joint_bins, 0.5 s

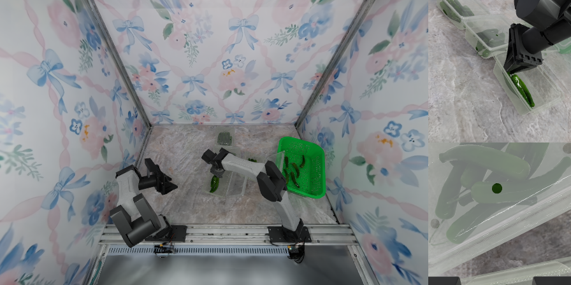R joints 52 128 103 -54 21 83, 309 56 20, 40 -7 -92, -52 -84 -16, 16. L joints 35 76 49 -75 65 78, 204 281 128, 45 -79 -41, -70 -60 39, 74. Camera -126 59 886, 62 1 -78, 1 -100 -1

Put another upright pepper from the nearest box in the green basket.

128 122 155 95 128 128 48 128 128 128 128 128 128 255
